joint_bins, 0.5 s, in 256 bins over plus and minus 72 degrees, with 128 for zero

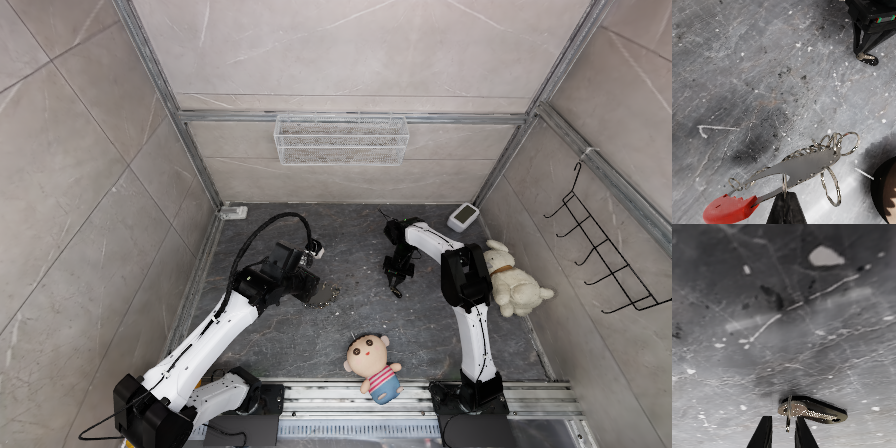R joints 20 133 103 -74 -12 36, 347 -140 27, -31 12 -94, -32 -95 -2, 14. L joints -30 66 60 -47 7 0, 257 131 216, 45 -41 -79, -57 -82 11, 2. Camera -96 75 905, 63 -1 -78, 0 -100 1

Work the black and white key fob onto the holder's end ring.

128 128 128 128 128 128 35 128 128 128 128 128 128 1
